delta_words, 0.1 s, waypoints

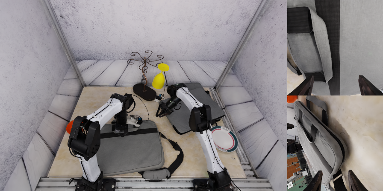R 110 793 528, -66 65 -37, 55 76 34, 40. L -120 768 407, -3 99 -11, 10 -11 -99, 72. Camera 876, 1 75 66, 100 -1 0

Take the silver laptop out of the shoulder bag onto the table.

R right 2 down 2 near 6 tipnear 2 ccw 1 tipright 1 close 1 L right 17 up 8 away 26 tipaway 6 tipright 4 open 1
